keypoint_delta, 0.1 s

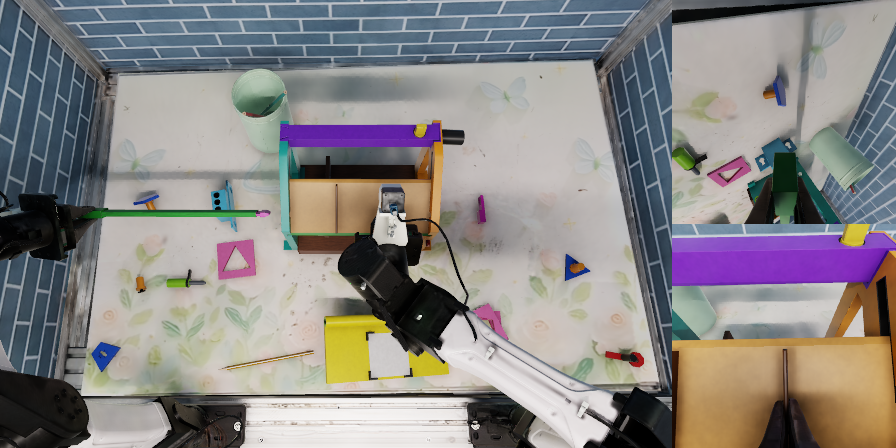R 67 694 204, 1 49 87, 100 0 -1, 3. L -445 698 206, 28 83 48, 0 -50 87, 14. Camera 868, -2 97 26, 100 2 0

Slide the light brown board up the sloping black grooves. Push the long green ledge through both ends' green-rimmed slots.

R499496509503500500494500500 L500500500500507488500493512
